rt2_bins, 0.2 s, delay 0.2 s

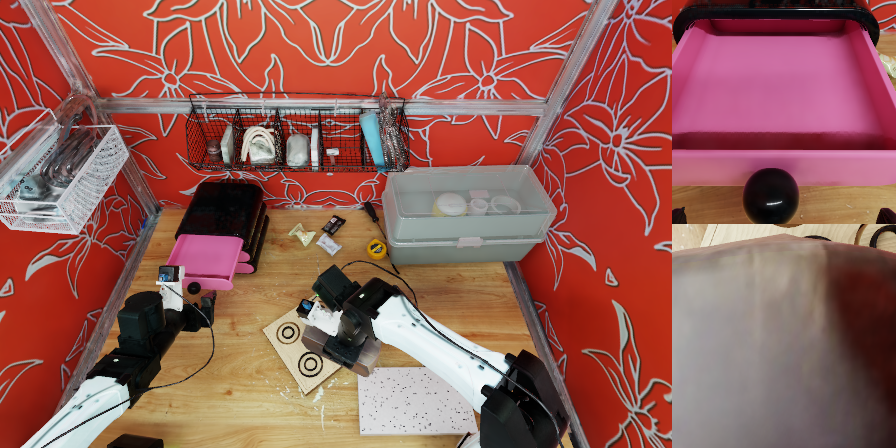R 229 -71 137, 12 17 -98, 90 -43 4, 65. L 329 278 163, 89 -4 -46, -5 -100 0, 92. Camera -74 -65 877, 66 2 -75, 2 -100 -1

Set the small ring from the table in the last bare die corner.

0 118 109 126 129 129 142 188 128 128 128 128 128 128 0
